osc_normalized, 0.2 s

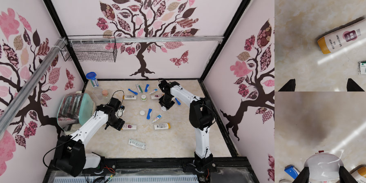R 384 -147 66, 1 0 -100, -74 -67 -1, 42. L 233 209 99, 15 -8 -99, -48 -88 0, 73. Camera -127 63 881, 64 0 -77, -1 -100 -1

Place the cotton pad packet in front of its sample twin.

[0.020, -0.025, -0.100, 0.000, 0.005, -0.006, 0.41, 0.000, 0.000, 0.000, 0.000, 0.000, 0.000, -0.60]
